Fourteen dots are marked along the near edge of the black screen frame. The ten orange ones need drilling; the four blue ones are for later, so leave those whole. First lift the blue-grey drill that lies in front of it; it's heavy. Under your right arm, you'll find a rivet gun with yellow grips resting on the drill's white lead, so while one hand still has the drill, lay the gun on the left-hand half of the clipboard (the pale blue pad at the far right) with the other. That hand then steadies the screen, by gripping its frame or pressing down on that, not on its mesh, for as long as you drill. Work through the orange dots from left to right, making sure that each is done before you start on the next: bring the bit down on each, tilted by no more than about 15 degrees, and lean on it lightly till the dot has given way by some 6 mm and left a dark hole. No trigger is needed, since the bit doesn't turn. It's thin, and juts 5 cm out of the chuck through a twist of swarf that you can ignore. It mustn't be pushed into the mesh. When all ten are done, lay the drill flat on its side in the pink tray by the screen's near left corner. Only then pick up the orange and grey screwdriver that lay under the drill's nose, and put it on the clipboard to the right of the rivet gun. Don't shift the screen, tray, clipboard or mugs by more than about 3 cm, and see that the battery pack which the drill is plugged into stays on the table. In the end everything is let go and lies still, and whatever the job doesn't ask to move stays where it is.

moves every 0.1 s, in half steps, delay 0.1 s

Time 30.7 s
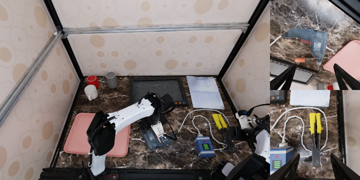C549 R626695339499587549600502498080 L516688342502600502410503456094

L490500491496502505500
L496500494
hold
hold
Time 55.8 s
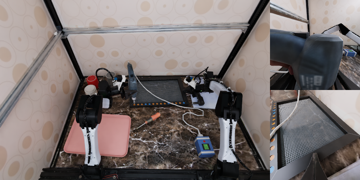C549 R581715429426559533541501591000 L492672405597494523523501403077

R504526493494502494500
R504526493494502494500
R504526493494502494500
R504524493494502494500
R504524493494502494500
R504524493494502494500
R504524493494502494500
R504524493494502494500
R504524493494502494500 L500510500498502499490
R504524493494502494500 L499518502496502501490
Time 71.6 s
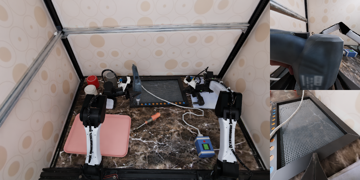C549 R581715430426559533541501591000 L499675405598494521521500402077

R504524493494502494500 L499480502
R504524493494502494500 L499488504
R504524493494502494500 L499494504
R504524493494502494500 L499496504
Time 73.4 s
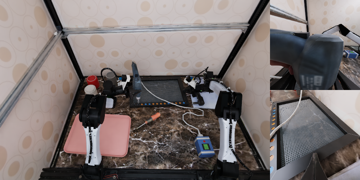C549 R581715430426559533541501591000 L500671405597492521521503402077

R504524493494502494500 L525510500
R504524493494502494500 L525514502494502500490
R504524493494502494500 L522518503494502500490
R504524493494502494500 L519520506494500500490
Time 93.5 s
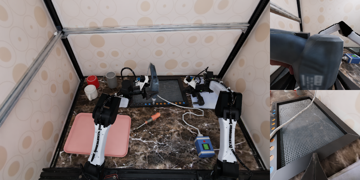C549 R581715430426559533541501591000 L526675405599491512512501401077

R504524493494502494500 L500486500
R504524493494502494500 L499492502
R504524493494502494500 L499494502
R504524493494502494500 L499494502
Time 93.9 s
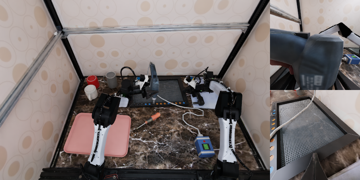C549 R581715430426559533541501591000 L526673405599490512512501401077

R504524493494502494500 L499494502
R504524493494502494500 L499494502
R504524493494502494500 L499496502
R504524493494502494500
R504526493494502494500
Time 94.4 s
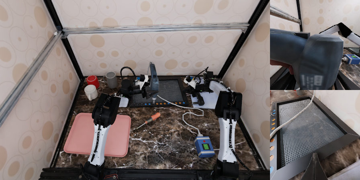C549 R581715430426559533541501591000 L526673404599490512512502401077

R504524493494502494500
R504524493494502494500
R504524493494502494500
R504526493494502494500 L510498501
R504526493494502494500 L519498500
R504524493494502494500 L525498500500502500490
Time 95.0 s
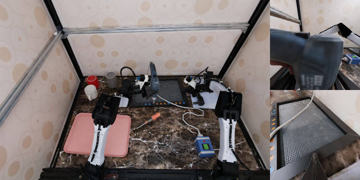C549 R581715430426559533541501591000 L526672405599489512512503401077

R504524493494502494500 L527502500
R504524493494502494500 L530508499
R504524493494502494500 L532516500496502501490
R504524493494502494500 L528522503493500502490
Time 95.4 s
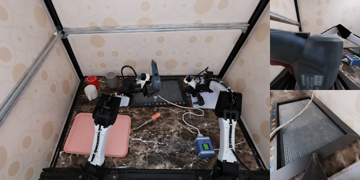C549 R581715430426559533541501591000 L528669404599488510511506401077

R504524493494502494500 L525524506491500501490
R504524493494502494500 L518532510491498503490
R504524493494502494500 L513538511488496505490
R504524493494502494500 L511542512486496504490
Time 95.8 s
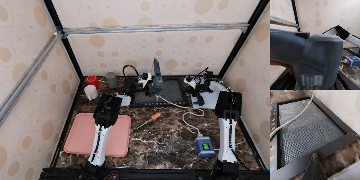C549 R581715430426559533541501591000 L531667403599487507509509401077

R504524493494502494500 L511542512486496504490
R504524493494502494500 L511542512486496504490
R504524493494502494500 L511542512486496504490
R504524493494502494500 L509542511486496504490
R504524493494502494500 L507538511489496503490
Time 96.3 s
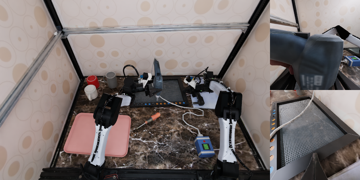C549 R581715430426559533541501591000 L531667403599487508509507401077

R502524492494502494500 L505534510491498503490
R504524493494502494500 L502528507493498502490
R504524493494502494500 L499516504
R504526493494502494500
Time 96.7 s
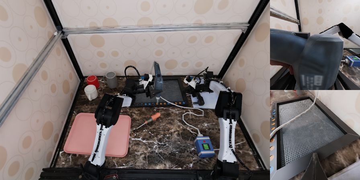C549 R581715430426559533541501591000 L532673405599490510511502401077

R504524493494502494500 L499490496
R504524493494502494500 L498488493506502500490
R504524493494502494500 L498488493506502500490
R504524493494502494500 L498488493
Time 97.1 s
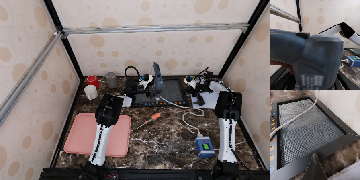C549 R581715430426559533541501591000 L532674405599490511511501401077

R504524493494502494500 L500490494
R504524493494502494500 L500490494
R504524493494502494500 L500490494
R504524493494502494500 L500490494
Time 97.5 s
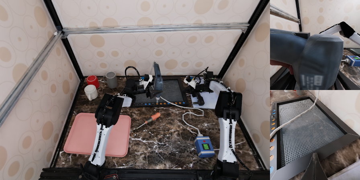C549 R581715430426559533541501591000 L532674405599490511511502401077

R504524493494502494500 L499490496
R504524493494502494500 L499490496
R504524493494502494500 L499500496500502500490
R504524493494502494500 L501508498498502499490
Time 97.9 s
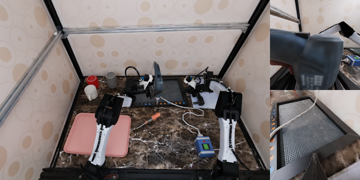C549 R581715430426559533541501591000 L532674405599490511511502401077

R504524493494502494500 L500514500496502501490
R504524493494502494500 L499520502
R504526493494502494500 L501524503493500502490
R504524493494502494500 L501530504493500502490
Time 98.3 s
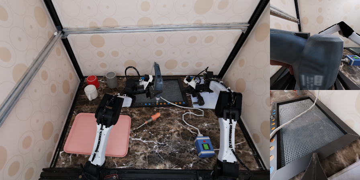C549 R581715430426559533541501591000 L532674405599490510510502401077

R504524493494502494500 L501536504491500501490
R504524493494502494500 L501538504491500501490
R504524493494502494500 L501536504491500501490
R504526493494502494500 L501538504491500503490
R504524493494502494500 L503538505491500503490
R504524493494502494500 L503538505491500503490
R502524492494502494500 L502538507491500503490
R504524493494502494500 L503536505491500503490
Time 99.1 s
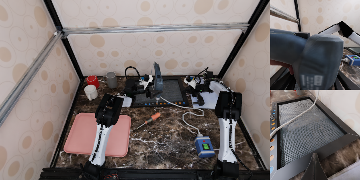C549 R581715430426559533541501591000 L532674405599490510510503401077

R504524493494502494500 L501532504491500501490
R504526493494502494500 L501530504491500501490
R504524493494502494500 L501528504493500502490
R504524493494502494500 L501528504492498504490
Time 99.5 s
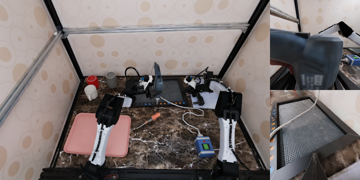C549 R581715430426559533541501591000 L532674405599489509510502400077

R504524493494502494500 L501526504492498504490
R504524493494502494500 L501526504492498504490
R504524493494502494500 L501524504492498504490
R504524493494502494500 L501522504492498504490
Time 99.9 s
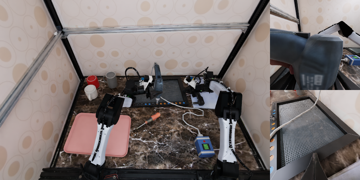C549 R581715430426559533541501591000 L532675405599489509509502400077

R504524493494502494500 L499518504492498504490
R504524493494502494500 L499516504492498504490
R504524493494502494500 L499514502495498503490
R504526493494502494500 L499512502495498503490
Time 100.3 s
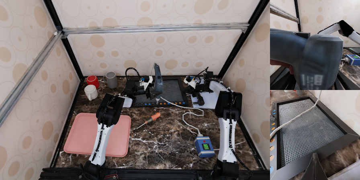C549 R581715430426559533541501591000 L532676405599490509510502400077

R504524493494502494500 L499512502495500503490
R504524493494502494500 L499512502495498503490
R502524492494502494500 L499512502495500503490
R504524493494502494500 L499512502495500503490
R504524493494502494500 L499512502495500503490
R504524493494502494500 L500512500
R504524493494502494500 L500512500
R504524493494502494500 L500512500
R504524493494502494500 L500510500
R504524493494502494500 L499486497503500499490
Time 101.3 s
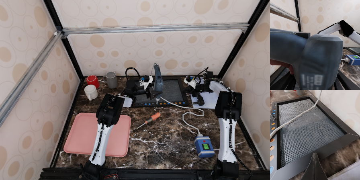C549 R581715430426559533541501591000 L532676405599490510510501400077

R504524493494502494500 L497462495508500496490
R504524493494502494500 L498464493509500497490
R504524493494502494500 L498464493509500497490
R504524493494502494500 L499464491509502497490
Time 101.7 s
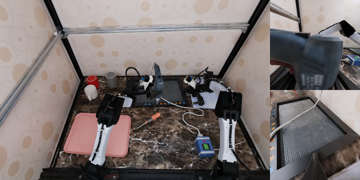C549 R581715430426559533541501591000 L533676406599490511511500401077

R504524493494502494500 L499464491510502495490
R504524493494502494500 L497464491510502495490
R504524493494502494500 L497464491510502495490
R504524493494502494500 L497466491510502495490
R504524493494502494500 L499466489510502495490
R504524493494502494500 L499466491510502495490
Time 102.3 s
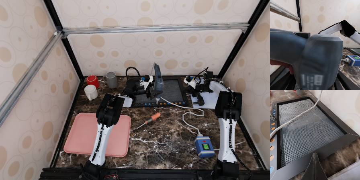C549 R581715430426559533541501591000 L533676406599491511511500401077

R504526493494502494500 L499468491509502497490
R504524493494502494500 L498468493509502497490
R504526493494502494500 L499468491509502497490
R504524493494502494500 L500470494508502496490
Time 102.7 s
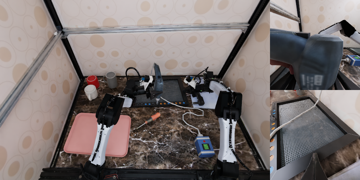C549 R581715430426559533541501591000 L532676405599491511512501401077

R504524493494502494500 L500470494508502496490
R502524492494502494500 L499472496508502496490
R504524493494502494500 L499472496508502496490
R504524493494502494500 L499472496508502496490
R504524493494502494500 L499472496508502496490
R504526493494502494500 L499474497508500496490
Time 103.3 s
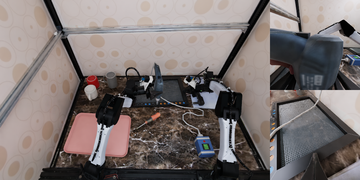C549 R581715430426559533541501591000 L533676405599491510510501401077

R504524493494502494500 L500474500508500496490
R504524493494502494500 L499474502508498496490
R504524493494502494500 L499476504508498496490
R504524493494502494500 L499478504508498496490
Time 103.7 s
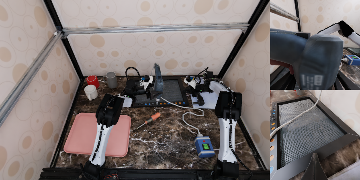C549 R581715430426559533541501591000 L533675404599491509509500400077

R504524493494502494500 L499484504508498496490
R504524493494502494500 L501488504505498497490
R504524493494502494500 L501490504
R504524493494502494500 L501494504
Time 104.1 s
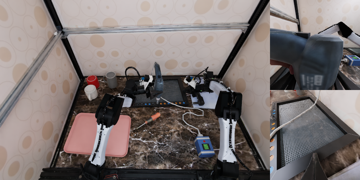C549 R581715430426559533541501591000 L532673404599489509509503400077

R504524493494502494500 L500494506
R504524493494502494500 L501494504
R504524493494502494500 L501494504
R504524493494502494500 L501498504
